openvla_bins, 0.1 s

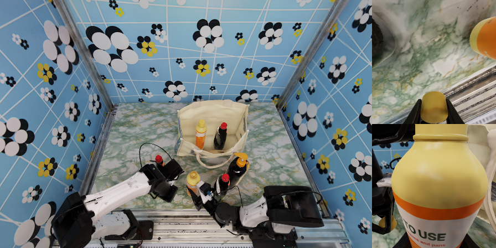R 31 261 764, -64 -56 53, 77 -52 37, 45. L -81 316 794, 13 57 81, 87 32 -37, 30. Camera 898, 0 -62 -79

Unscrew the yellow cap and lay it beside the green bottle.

128 129 128 128 128 128 1 127 131 131 127 127 128 0
